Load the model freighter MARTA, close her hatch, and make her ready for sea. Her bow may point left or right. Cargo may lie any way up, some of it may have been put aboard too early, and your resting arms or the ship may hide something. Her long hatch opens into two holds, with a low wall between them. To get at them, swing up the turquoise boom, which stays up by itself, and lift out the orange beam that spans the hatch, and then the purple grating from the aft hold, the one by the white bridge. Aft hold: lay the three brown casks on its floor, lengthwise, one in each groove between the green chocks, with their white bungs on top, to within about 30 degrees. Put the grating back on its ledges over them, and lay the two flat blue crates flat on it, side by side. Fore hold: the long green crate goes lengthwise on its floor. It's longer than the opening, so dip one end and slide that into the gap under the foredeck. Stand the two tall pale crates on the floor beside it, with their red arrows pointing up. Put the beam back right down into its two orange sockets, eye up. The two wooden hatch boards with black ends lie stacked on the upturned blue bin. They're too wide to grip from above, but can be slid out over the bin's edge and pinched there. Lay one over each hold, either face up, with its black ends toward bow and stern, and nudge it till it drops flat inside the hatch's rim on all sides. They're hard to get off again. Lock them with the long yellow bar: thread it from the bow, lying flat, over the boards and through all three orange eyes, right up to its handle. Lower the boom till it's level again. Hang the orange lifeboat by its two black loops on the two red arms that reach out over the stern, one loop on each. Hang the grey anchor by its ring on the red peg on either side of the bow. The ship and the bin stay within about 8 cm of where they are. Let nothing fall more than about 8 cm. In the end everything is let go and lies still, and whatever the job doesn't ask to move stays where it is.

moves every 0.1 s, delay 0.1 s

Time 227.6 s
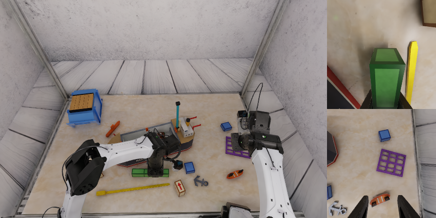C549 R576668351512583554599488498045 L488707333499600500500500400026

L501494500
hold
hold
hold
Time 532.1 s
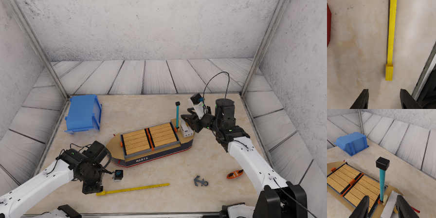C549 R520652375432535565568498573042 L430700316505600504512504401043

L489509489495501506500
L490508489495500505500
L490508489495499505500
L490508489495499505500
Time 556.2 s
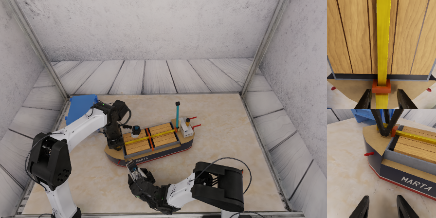C549 R463702332446543572578494562042 L444694359501600501531500405036

L490502500
L491502500
L492496499
L493491497
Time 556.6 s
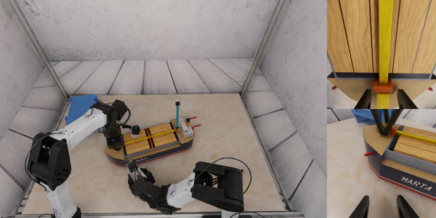C549 R463702332446543572578494562042 L443694360501600501531500405036

L495481497
L497473499
L492472499502495500500
L485476496504491499500
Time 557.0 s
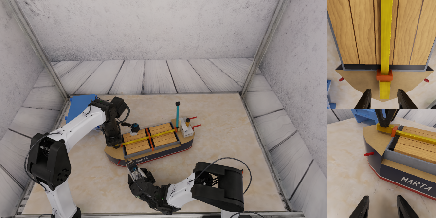C549 R463702332446543572578494562042 L443687361501600502530502405036

L474481490505484498500
L468480488509480497500
R509492508497497503500 L469482488510479497500
R519484516494494505500 L473486493511479497500
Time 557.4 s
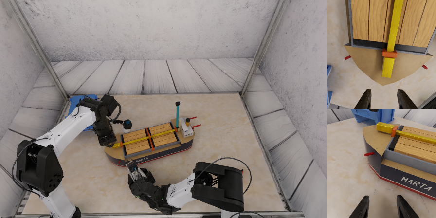C549 R463702331445543571577495563042 L433683357502600507545505411036

R527478520493492507500 L477489497510481497500
R531474522494491509500 L478491498510482497500
R528477516495489508500 L478490498511482497500
R528482514495487507500 L478489497511482497500
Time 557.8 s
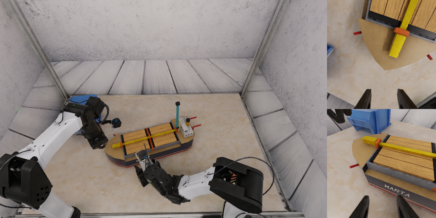C549 R472694341438541567575506566042 L426681355503599514560509421036

R518488507496489504500 L484491499509486498500
R519488506498489505500 L484491500509486498500
R521488506499488505500 L482492500509486498500
R528484511499488506500 L478491498510484498500
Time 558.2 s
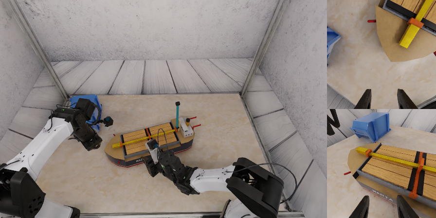C549 R479688346431539561570513571042 L421679353503598520570512430036

R522485509500490506500 L483491499509487498500
R518484505502488506500 L483491499510487498500
R520486505502487505500 L482492499510486498500
R526481510504488507500 L478491498511483498500
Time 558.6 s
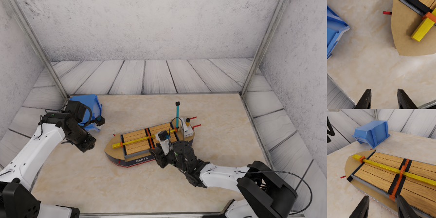C549 R487683353425533557565518574042 L415677352502596527579515440036

R520483506504490506500 L484491500510487498500
R517481503505488506500 L483491501510487498500
R519478505507487506500 L481491501510486498500
R526472512509488507500 L477491499511484498500
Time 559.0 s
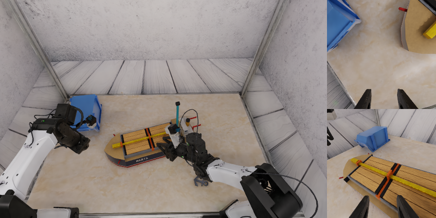C549 R495679358421528554560520578042 L409675350500594533586517452036

R519473509509490506500 L484491500510487499500
R515470508511488506500 L484491500510487499500
R517471509512487506500 L482491501510486498500
R524470515513488506500 L476490499511483498500
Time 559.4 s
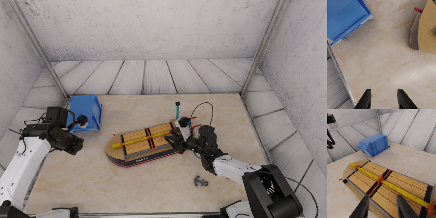C549 R503672364416519551554518582042 L403674349497592539592518464036

R518477510510490504500 L483491501510487498500
R517476508511489503500 L484490501511488499500
R518477508512489502500 L483491501511488499500
R523477513512490502500 L480491499511486499500
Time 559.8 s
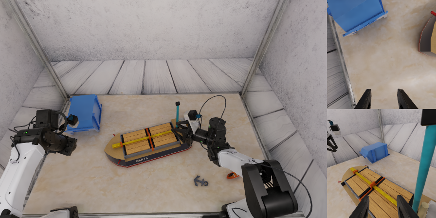C549 R511666370412511547548513587042 L397672347493589544596519478036

R521481511511491502500 L483490500511488499500
R516484506509491501500 L487492502510491499500
R513486503508492500500 L491493503508493499500
R512488503507494500500 L493494504507494499500
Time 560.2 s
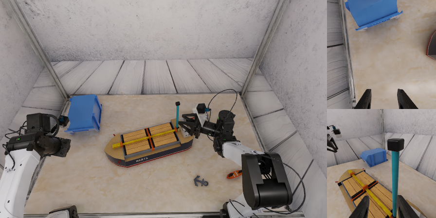C549 R517661375410506543543506590042 L393671346488587548597520488036

R510491503506495500500 L495494504507495499500
R509494502504496500500 L496494504507496499500
R509495503503497500500 L496494503507496499500
R509494503504497500500 L497494503506497499500
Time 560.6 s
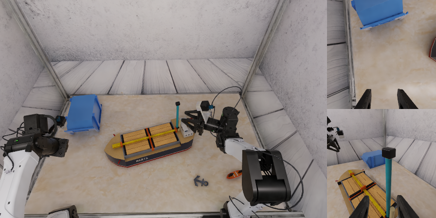C549 R520658377409504540540503591042 L391670346487586549598519492036

R509495504504498499500 L497495503506497499500
R509496503503498499500 L498495504506497500500
R507497502 L499495504506497500500
R505499500 L499495504506498500500
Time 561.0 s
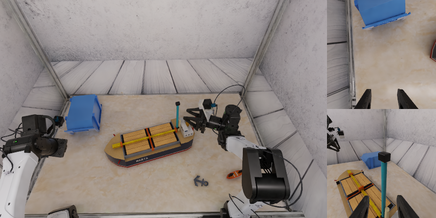C549 R522656378408502539539498592042 L390670345486586550598519494036

R503502500 L499495504505498500500
R503503500 L499495504505498500500
R503503500 L499496504504499500500
R503503500 L499497503503499500500
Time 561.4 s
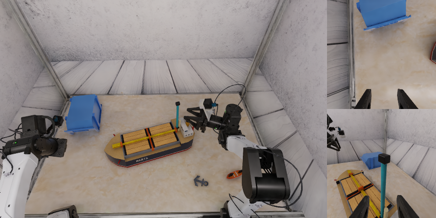C549 R522656378408502539539498592042 L390669346486584552598519496036

R503502500 L500499502
R502501500
hold
hold
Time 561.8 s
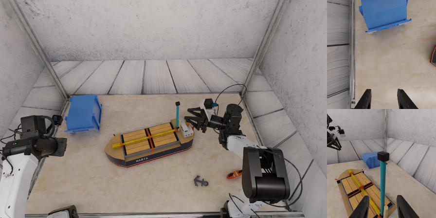C549 R522657378408503538538499592042 L390669347485583554598519497036

hold
R491500505
R482500510500501500500
R475500513
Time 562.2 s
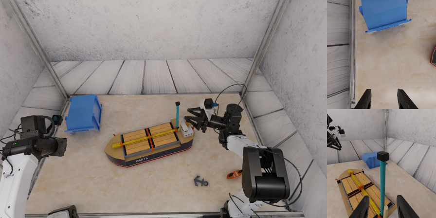C549 R521657379408503538538499592042 L390669347485583554598519497036

R471499513
R476498511
R482497510
R489497508
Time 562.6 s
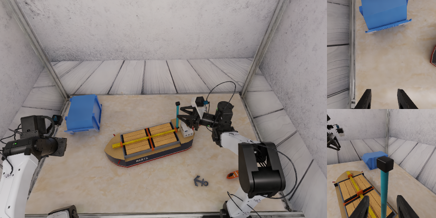C549 R513658381407504537537499593042 L390669347485583554598519497036

R493497506
R496497504
R497497502
R496497502501500501467
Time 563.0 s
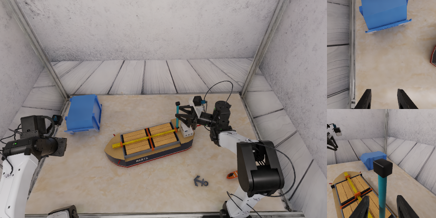C549 R513658382408504538538499592042 L390669347485583554598519497036

R496497501501500501467
R497497501500500501482
R499497502
R499498502
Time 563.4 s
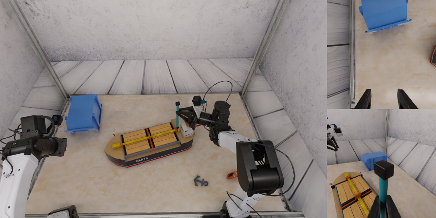C549 R512657382407504538538499593010 L390669347485583554598519497036

R499498502
R496502501501502495500
R492507500502503489500
R486508499504503483500
R484510498505504479500
R484511497505504477500
